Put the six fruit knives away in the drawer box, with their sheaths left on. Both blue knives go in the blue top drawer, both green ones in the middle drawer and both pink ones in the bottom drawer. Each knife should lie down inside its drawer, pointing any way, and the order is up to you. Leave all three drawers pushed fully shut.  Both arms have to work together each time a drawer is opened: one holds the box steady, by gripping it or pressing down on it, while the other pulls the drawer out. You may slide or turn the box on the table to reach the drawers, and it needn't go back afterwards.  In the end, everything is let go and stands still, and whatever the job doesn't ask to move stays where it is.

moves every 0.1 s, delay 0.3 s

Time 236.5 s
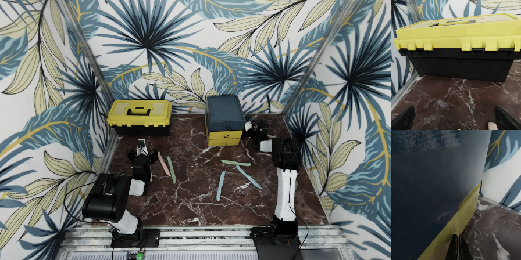C552 R566718426438523575577502564002 L433697373476521595597510522094

R506493504502502500500
R506493504502503500500
R506493504502503500500
R506493504502503500500
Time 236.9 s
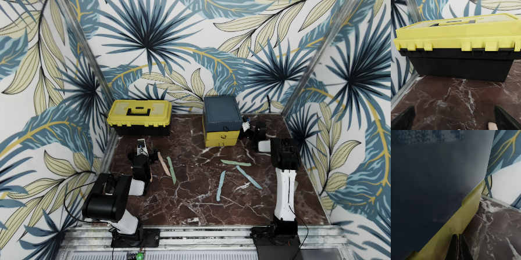C552 R563718425435523573575503566002 L433697373476521595597510522094

R506493504502502500500
R505494504502502500500
R505494504502502500500
R505494504502502500500
R505494504
R505494504
R505495504
R505497502
R504499502
R504500501
R504500501
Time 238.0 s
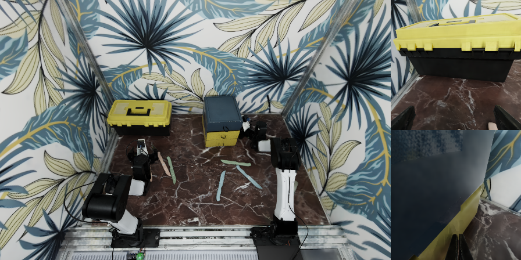C552 R563717425435522573575501566002 L433697373476521595597510522094

R497500499500501499500
R488500497500499499500
R479501492
R469504487
R459506481
R448506477498495501500
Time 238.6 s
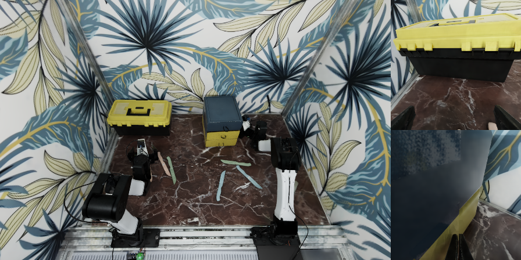C552 R563715426437521575576500564002 L433697373476521595597510522094

R441506474498493501500
R440507472498493501500
R448508474498493501500 L510493505498504499484
R457509477498495501500 L520485509497507498484
